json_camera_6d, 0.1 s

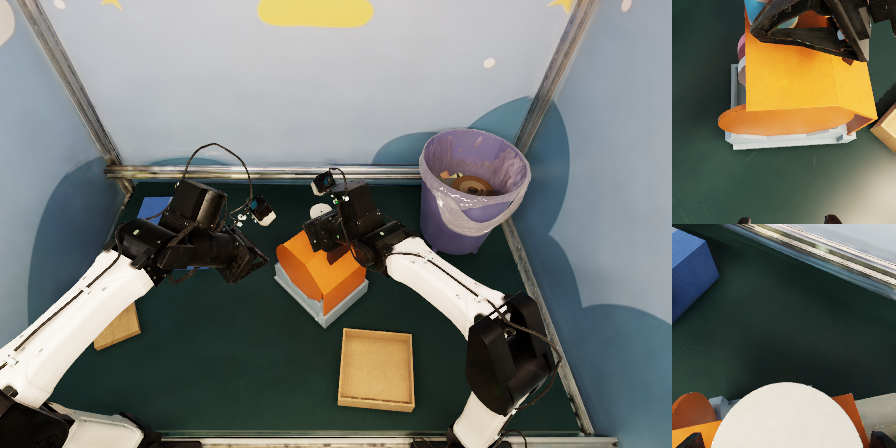R -29 -6 855, -47 -16 87, 83 -41 37, 76. L -153 60 754, 49 15 86, 66 58 -47, 33. Camera 882, 2 -64 -76
{"right": {"position": [-0.029, -0.006, 0.855], "rotation": [-0.293, -0.898, -0.327, 0.833, -0.408, 0.373], "gripper": 0.076}, "left": {"position": [-0.153, 0.060, 0.754], "rotation": [0.572, -0.799, -0.187, 0.660, 0.584, -0.473], "gripper": 0.033}}

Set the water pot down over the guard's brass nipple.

{"right": {"position": [-0.023, -0.002, 0.845], "rotation": [-0.306, -0.897, -0.319, 0.830, -0.415, 0.372], "gripper": 0.076}, "left": {"position": [-0.153, 0.060, 0.754], "rotation": [0.573, -0.798, -0.189, 0.659, 0.585, -0.472], "gripper": 0.034}}
